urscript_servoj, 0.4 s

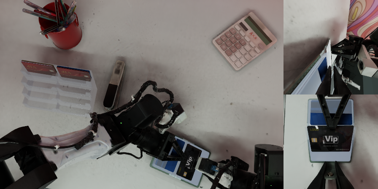R joints 10 72 19 -20 -35 -62, 172 -174 18, 13 62 -78, 97 -22 -2, 20. L joints -47 113 53 12 49 -50, 195 -89 53, -25 -84 -49, -13 -47 87, 5. Camera 158 -5 817, 23 6 -97, 18 -98 -1
servoj([0.1721, 1.2519, 0.3240, -0.3550, -0.6177, -1.0875]) # right
rq_move(197) # right
servoj([-0.8238, 1.9725, 0.9176, 0.2148, 0.8538, -0.8735]) # left
rq_move(242) # left

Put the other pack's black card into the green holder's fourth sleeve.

rq_move(255) # right
servoj([-0.8263, 1.9760, 0.9147, 0.2104, 0.8633, -0.8768]) # left
rq_move(241) # left
